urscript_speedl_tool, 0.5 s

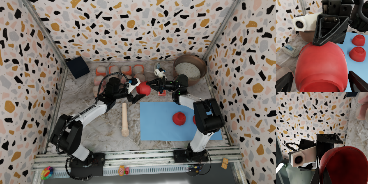R 66 731 461, -100 -5 4, -5 100 -1, 7. L 21 761 442, 88 29 37, 39 1 -92, 87. Camera 978, 1 87 49, 100 -1 0

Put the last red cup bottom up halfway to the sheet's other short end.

speedl(in_tool([0.002, 0.000, 0.000, 0.00, 0.00, 0.00]), a=5) # right
rq_move(252) # right
speedl(in_tool([0.001, 0.001, 0.001, 0.00, 0.00, 0.00]), a=5) # left
rq_move(58) # left
